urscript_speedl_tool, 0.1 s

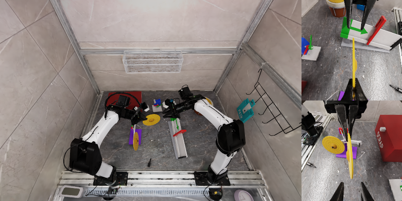R 87 679 445, -85 52 -9, -10 1 99, 27. L -40 689 421, 78 61 14, 23 -8 -97, 3. Camera 901, 0 77 64, 100 0 0

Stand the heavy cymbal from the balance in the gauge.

speedl(in_tool([0.005, 0.030, 0.010, 0.08, -0.02, 0.00]), a=5) # right
rq_move(183) # right
speedl(in_tool([-0.015, -0.002, 0.012, -0.03, -0.08, -0.09]), a=5) # left
rq_move(255) # left
